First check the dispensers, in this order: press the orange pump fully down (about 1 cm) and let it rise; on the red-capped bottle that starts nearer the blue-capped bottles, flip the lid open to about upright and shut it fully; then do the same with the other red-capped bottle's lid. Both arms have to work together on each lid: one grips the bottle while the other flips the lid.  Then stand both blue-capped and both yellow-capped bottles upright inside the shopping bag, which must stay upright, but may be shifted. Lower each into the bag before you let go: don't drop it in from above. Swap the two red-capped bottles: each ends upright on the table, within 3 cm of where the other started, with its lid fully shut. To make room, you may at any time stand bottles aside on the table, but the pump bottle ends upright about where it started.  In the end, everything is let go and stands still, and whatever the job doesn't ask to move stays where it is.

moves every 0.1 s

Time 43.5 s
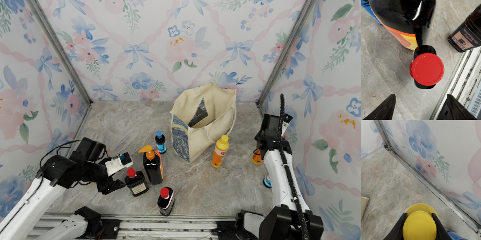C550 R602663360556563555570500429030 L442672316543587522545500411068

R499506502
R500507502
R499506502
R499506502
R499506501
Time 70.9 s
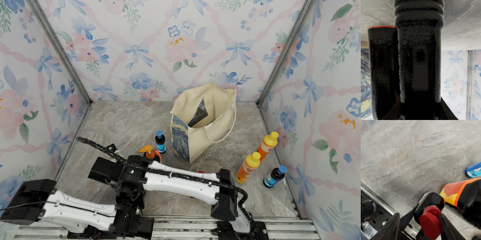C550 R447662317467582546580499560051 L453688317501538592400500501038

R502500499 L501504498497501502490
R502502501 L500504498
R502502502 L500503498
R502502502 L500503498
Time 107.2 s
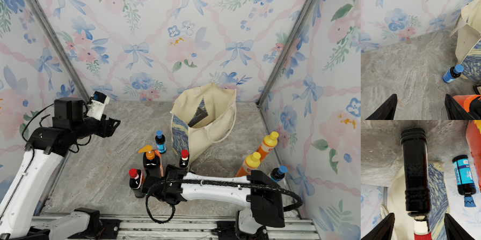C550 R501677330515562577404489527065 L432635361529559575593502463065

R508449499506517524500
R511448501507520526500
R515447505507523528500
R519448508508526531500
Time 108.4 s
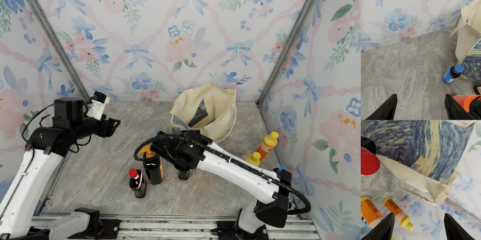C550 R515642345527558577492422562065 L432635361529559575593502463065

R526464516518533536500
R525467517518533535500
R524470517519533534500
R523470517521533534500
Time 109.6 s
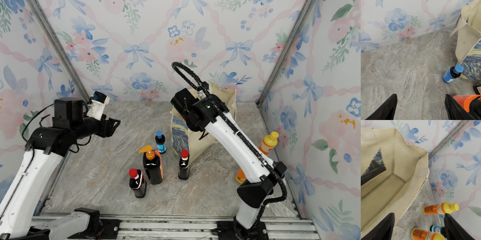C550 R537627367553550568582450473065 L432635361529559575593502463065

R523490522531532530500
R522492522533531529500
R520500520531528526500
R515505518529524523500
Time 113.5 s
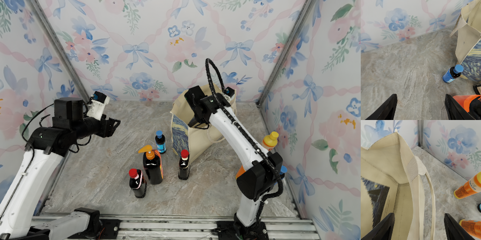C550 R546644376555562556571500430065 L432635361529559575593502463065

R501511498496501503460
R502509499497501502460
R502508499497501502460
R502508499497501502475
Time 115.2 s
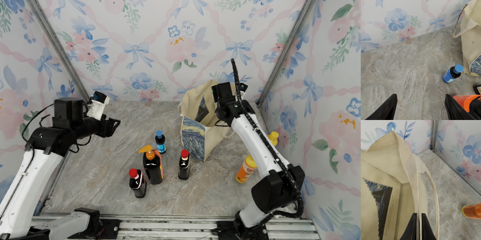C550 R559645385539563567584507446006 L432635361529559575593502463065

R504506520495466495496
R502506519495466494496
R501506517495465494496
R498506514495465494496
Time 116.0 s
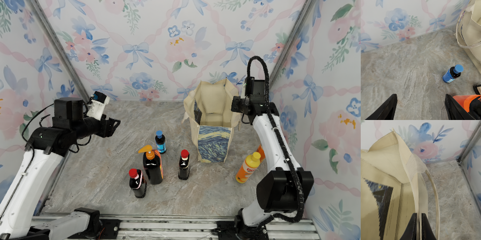C550 R567645395502563578599507491006 L432635361529559575593502463065

R494507511497466493496
R493507510498466493496
R493507508498467493496
R491507506498467493496
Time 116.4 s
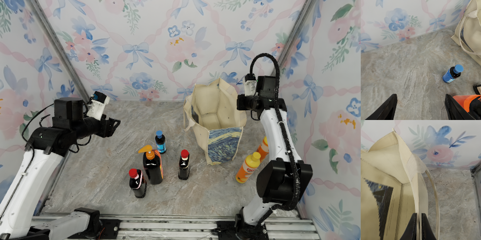C550 R568645400483563576598507516006 L432635361529559575593502463065

R491508505499467493496
R490508504499467493496
R490508502500468493496
R489508502500469493496
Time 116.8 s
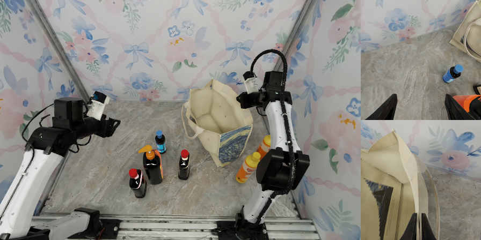C550 R567645403464563569591507541006 L432635361529559575593502463065

R489508500501469493496
R490507500501472493496
R492508499502475493496
R493508498502479493496
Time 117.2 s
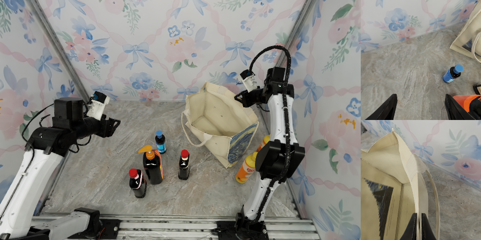C550 R564645404449563559580507560006 L432635361529559575593502463065

R494508497502482494496
R497508498502487494496
R500508499502491494496
R502508501502494493496
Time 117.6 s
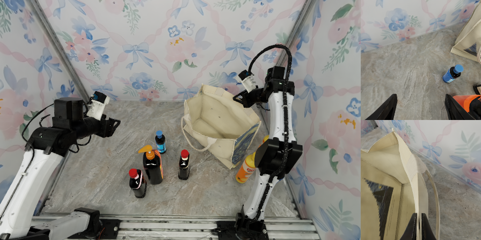C550 R563645403444563554573508567006 L432635361529559575593502463065

R503507502503495493496
R504507503503496493496
R504507504503497494496
R504507504503497494496
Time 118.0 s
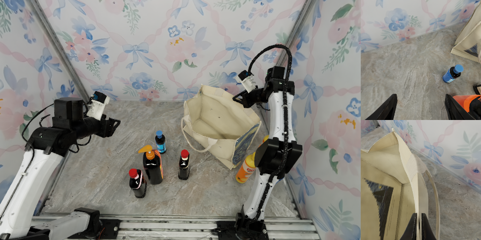C550 R562645403443563553572508569006 L432635361529559575593502463065

R504507504503497494496
R504507504503497494540
R504507504503498494540
R503505504502498496540
R500497503502500499517
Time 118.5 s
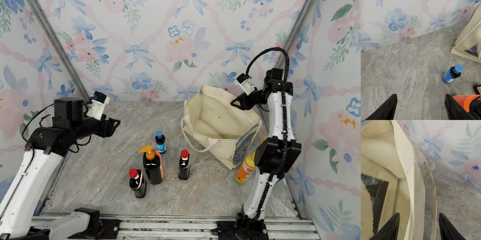C550 R564649403446567552571503571055 L432635361529559575593502463065

R498490502503500500510
R498490502
R498491502
R498492502
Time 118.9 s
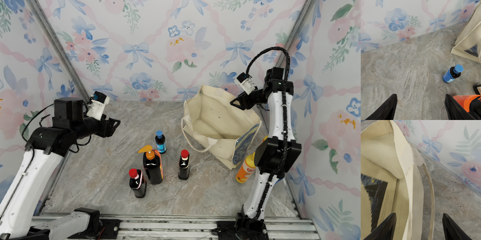C550 R564648404447566553571501571060 L432635361529559575593502463065

R498495501
R498497501
hold
hold
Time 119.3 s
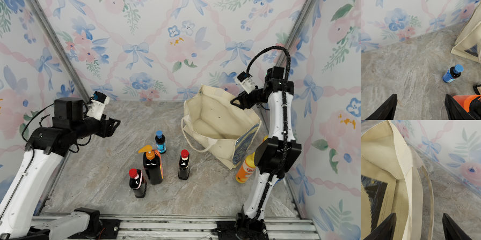C550 R564647404447566553571501570060 L432635361529559575593502463065

hold
R499488500505500506500
R499475500510500511500
R497464499515500515500
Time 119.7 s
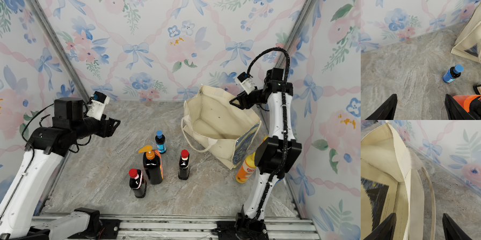C550 R564648405443561554571505570060 L432635361529559575593502463065

R499449498520500516500
R499441495517500511500
R499438494513500506500
R509445476503508502500
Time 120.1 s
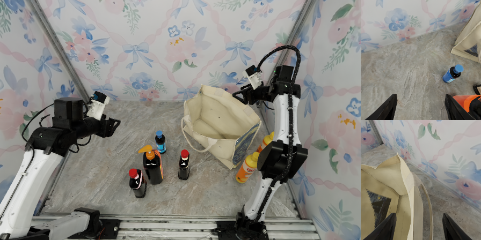C550 R564633405439547563572502569060 L432635361529559575593502463065

R520458457493517501500
R531484439483525502500
R536492428480530500500
R534499426482532498500
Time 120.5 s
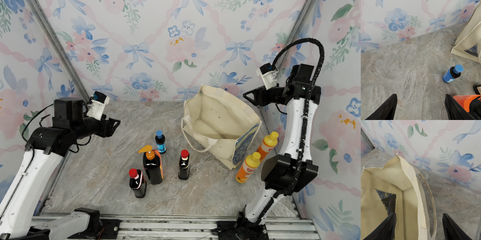C550 R573626389452554569586510551060 L432635361529559575593502463065

R533503430484532497500
R531513434486531497500
R531517438487531497500
R529523440488531497500
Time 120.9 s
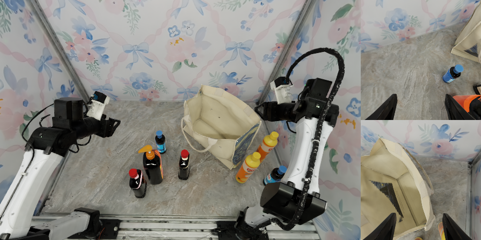C550 R582629368474564572597514521060 L432635361529559575593502463065

R526523441489531497500
R525526441490531496500
R525527442491532496500
R526531442492532495500
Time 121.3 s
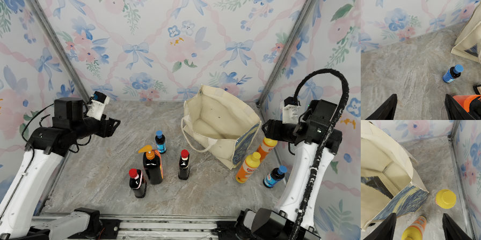C550 R587638350496573569598514491060 L432635361529559575593502463065

R526533442493533494500
R526535445494533493500
R526534448496532492500
R526536453497531491500
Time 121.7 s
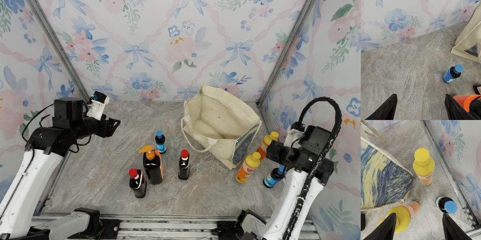C550 R591649334515578561593511464060 L432635361529559575593502463065

R526538456497530491500
R527540468497526491500
R529541478498522492500
R529533494500515492500
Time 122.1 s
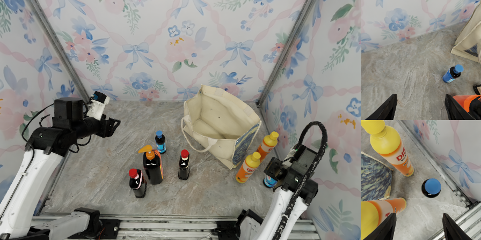C550 R596666322533580550580505440060 L432635361529559575593502463065

R528526506501510493500
R522509509503506492500
R517499507503504493500
R512495503503503493500
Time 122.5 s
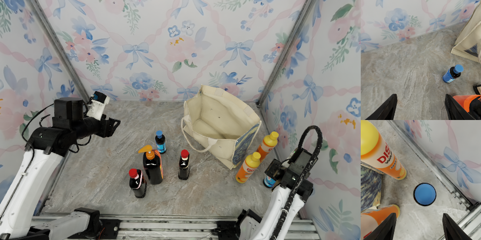C550 R601671323537579549577503436060 L432635361529559575593502463065

R509496500502502494500
R507497499501502495500
R506498498501502496500
R505499498500502497500
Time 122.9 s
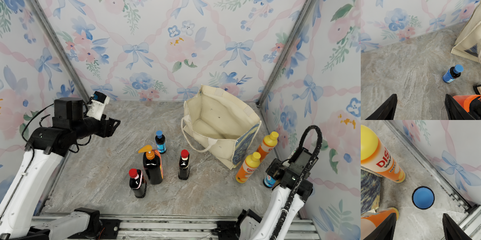C550 R602671324539578549576502436060 L432635361529559575593502463065

R503500498
R502500499
hold
hold
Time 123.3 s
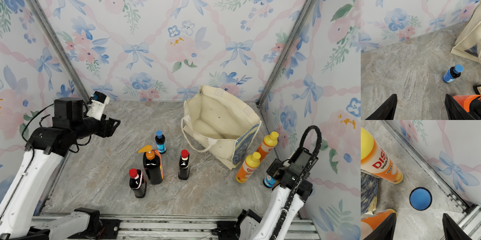C550 R603671324541578548576501435060 L432635361529559575593502463065

hold
hold
R504508504
R508516509
R512522513
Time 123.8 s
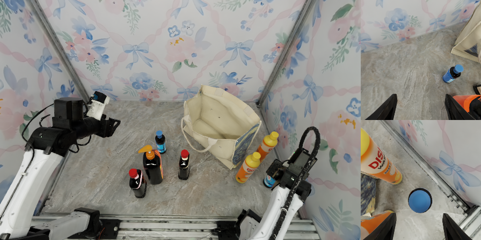C550 R604673324541578548575501434060 L432635361529559575593502463065

R514521516
R513515515
R511509513503499498500
R507502509503499498500
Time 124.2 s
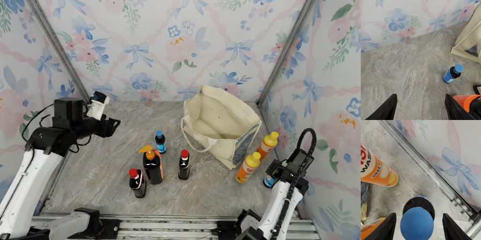C550 R607681328540579546575501434060 L432635361529559575593502463065

R504498506503499498500
R502497504502499499460
R501499503501499499460
R500500502500499500460
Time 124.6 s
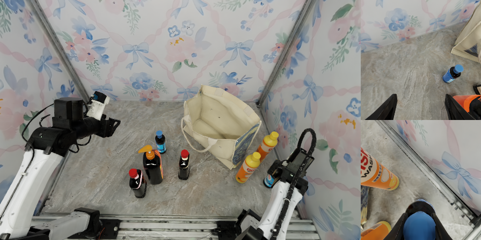C550 R608680329541577548575501434030 L432635361529559575593502463065

R500500501500499500471
R500500501500499500471
R500500501500499500471
R503495504502499498490
R505490506504499497490
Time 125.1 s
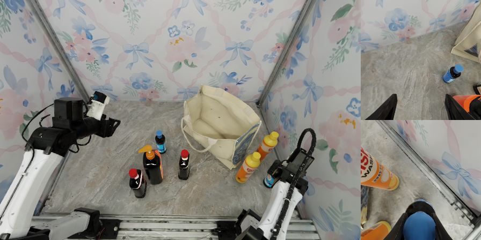C550 R608680329541577548575501434030 L432635361529559575593502463065

R506477506504500496490
R506465507505500495490
R505455507505500495490
R505447508506499494490
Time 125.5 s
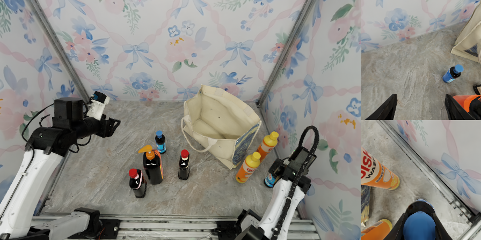C550 R608676329541578548576501435030 L432635361529559575593502463065

R503443509506496492490
R500444508504494491490
R493436509503489487490
R487426512502485483490
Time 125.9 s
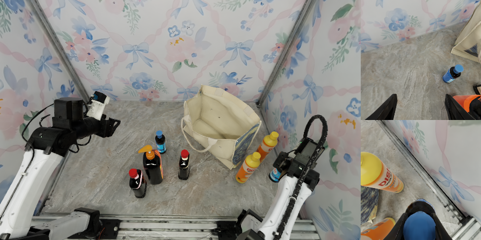C550 R607663331542575551580496440030 L432635361529559575593502463065

R486417513505486482490
R487414512508489482490
R489416509510492481490
R489419507511492481490
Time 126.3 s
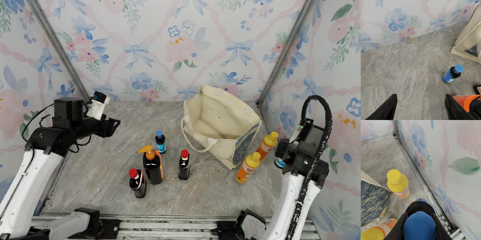C550 R602641335544566561587486452030 L432635361529559575593502463065

R489418507511491478490
R490416507512491476490
R489415510513489475490
R488415512514489475490
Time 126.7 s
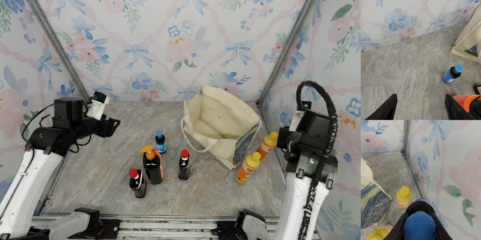C550 R597622339546554571589473463030 L432635361529559575593502463065

R486419518516489478490
R482422524519488482490
R477427531522487489490
R474427536526487494490
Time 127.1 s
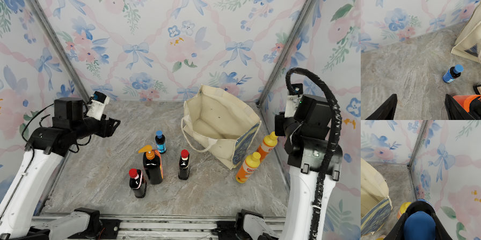C550 R590609347540545580590464476030 L432635361529559575593502463065

R467430539528486501490
R461432540529485507490
R453441538526484515490
R448448536524483521490
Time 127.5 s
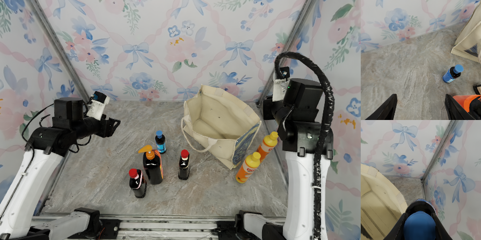C550 R580603359525540588595471486030 L432635361529559575593502463065

R445461534518483524490
R444470533513484526490
R451476529510486521490
R459479526508489516490
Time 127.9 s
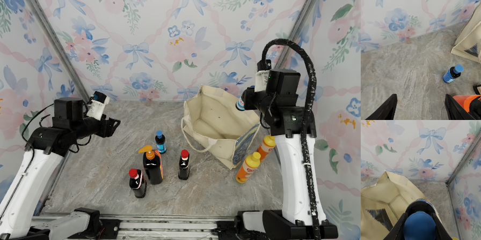C550 R562608372500545589600493503030 L432635361529559575593502463065

R474473514510493511490
R486464506513497507490
R494458499515499505490
R496455497516500504490
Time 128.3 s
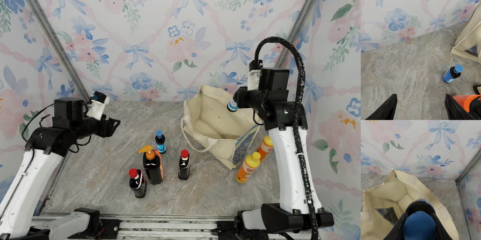C550 R558611376495548587600498507030 L432635361529559575593502463065

R496456497516500504490
R496457497515500504490
R497461498514500503490
R498468499512500502490
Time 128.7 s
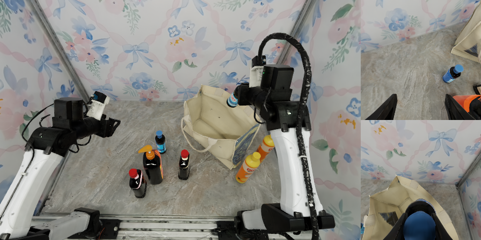C550 R557604375494542590600500507031 L432635361529559575593502463065

R500478500509500501490
R500487500506500501490
R500493500504500500490
R500497501
